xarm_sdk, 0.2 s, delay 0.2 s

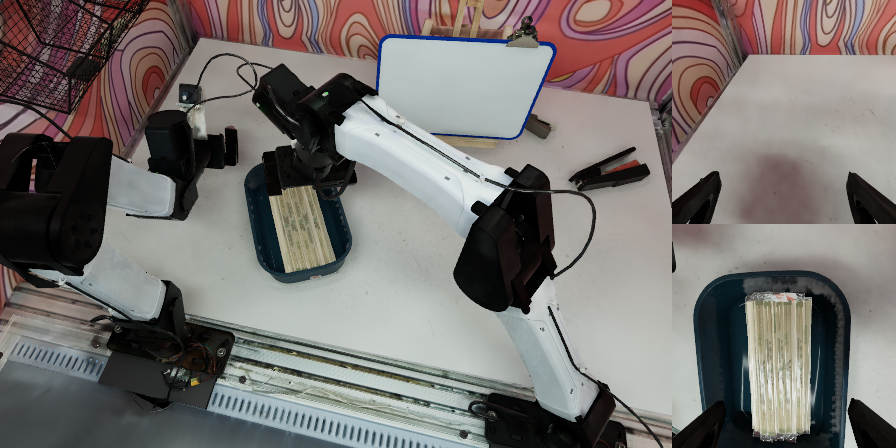R 277 142 126, 22 23 -95, 44 -89 -11, 91. L 380 369 93, 90 20 -39, 19 -98 -8, 91. Camera -126 -4 716, 49 12 -86, 22 -98 0
right.set_servo_cartesian([277.5, 142.2, 125.7, -173.3, -17.4, 24.3])
right.set_gripper_position(850)
left.set_servo_cartesian([379.6, 369.2, 92.6, -168.0, -66.6, -0.4])
left.set_gripper_position(850)

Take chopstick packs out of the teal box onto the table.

right.set_servo_cartesian([263.3, 152.1, 120.3, -174.2, -13.4, 25.6])
left.set_servo_cartesian([379.5, 369.2, 92.2, -168.0, -66.6, -0.4])
